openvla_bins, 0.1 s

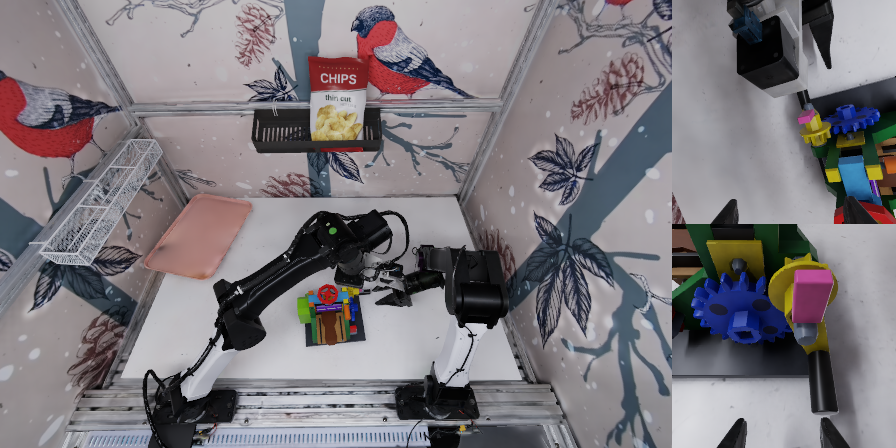R 129 221 893, -83 41 37, -10 -77 64, 36. L 53 121 756, 19 37 91, -22 92 -33, 58. Camera 881, -1 -64 -77

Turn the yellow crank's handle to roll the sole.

128 128 128 128 128 128 97 127 123 136 121 120 106 158
